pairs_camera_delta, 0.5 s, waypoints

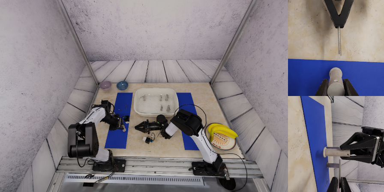R -51 225 857, -100 9 3, -8 -67 -74, 3. L -153 216 854, 53 54 66, 2 77 -64, 19. Camera 862, -4 -65 -76

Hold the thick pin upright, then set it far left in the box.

R: position x=-17 y=+1 z=+2 rotation rx=+0.0 ry=+0.0 rz=+0.1 grip=-3 | L: position x=+1 y=+16 z=+12 rotation rx=-1.2 ry=-0.3 rz=-0.2 grip=-13
